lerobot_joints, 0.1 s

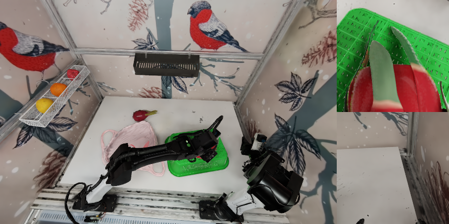R joints -46 94 23 58 -41 -8, 335 -491 128, 98 -7 -20, -7 -100 -1, 44. L joints -67 132 119 -33 -12 -12, 266 -247 144, 44 -52 -73, -77 -64 -1, 76. Camera -55 -59 814, 64 4 -77, 6 -100 0
{"right_j1.pos": -45.6, "right_j2.pos": 94.0, "right_j3.pos": 22.7, "right_j4.pos": 57.8, "right_j5.pos": -41.5, "right_j6.pos": -8.4, "right_grip.pos": 48, "left_j1.pos": -67.3, "left_j2.pos": 132.2, "left_j3.pos": 118.5, "left_j4.pos": -33.5, "left_j5.pos": -11.7, "left_j6.pos": -11.8, "left_grip.pos": 84}

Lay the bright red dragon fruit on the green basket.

{"right_j1.pos": -45.6, "right_j2.pos": 94.0, "right_j3.pos": 22.7, "right_j4.pos": 57.8, "right_j5.pos": -41.5, "right_j6.pos": -8.4, "right_grip.pos": 49, "left_j1.pos": -67.3, "left_j2.pos": 132.2, "left_j3.pos": 118.5, "left_j4.pos": -33.5, "left_j5.pos": -11.7, "left_j6.pos": -11.8, "left_grip.pos": 45}
